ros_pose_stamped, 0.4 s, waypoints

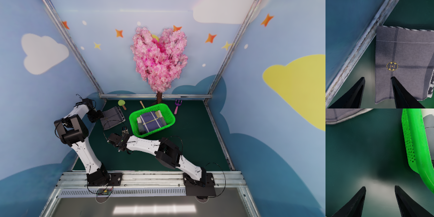R 228 198 67, 43 21 -88, 31 -95 -8, 59. L 447 511 58, 23 11 -97, 61 -79 5, 59. Camera -56 -57 805, 65 -1 -76, -1 -100 1
right_pose: {position: {x: 0.2276, y: 0.1975, z: 0.0673}, orientation: {x: -0.958, y: -0.143, z: -0.236, w: 0.076}}
right_gripper: {position: 0.0590}
left_pose: {position: {x: 0.4467, y: 0.5108, z: 0.0577}, orientation: {x: -0.938, y: -0.321, z: -0.127, w: 0.016}}
left_gripper: {position: 0.0591}

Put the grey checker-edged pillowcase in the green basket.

right_pose: {position: {x: 0.2276, y: 0.1967, z: 0.0660}, orientation: {x: -0.958, y: -0.143, z: -0.236, w: 0.075}}
right_gripper: {position: 0.0599}
left_pose: {position: {x: 0.4468, y: 0.5127, z: 0.0112}, orientation: {x: -0.941, y: -0.313, z: -0.128, w: 0.014}}
left_gripper: {position: 0.0602}
